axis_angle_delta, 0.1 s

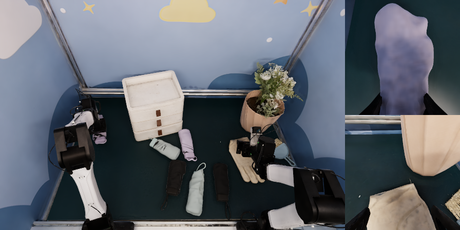R 376 -323 82, 84 -4 -53, -4 -100 1, 91. L 476 452 37, 34 14 -93, 28 -96 -5, 46. Camera -116 64 885, 64 -1 -77, 0 -100 1

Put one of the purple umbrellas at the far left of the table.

right position: 0.0 0.0 0.0
left position: 0.6 -0.4 -0.8; rotation: -0.62 -0.52 -0.59 3.2; gripper: 7.6
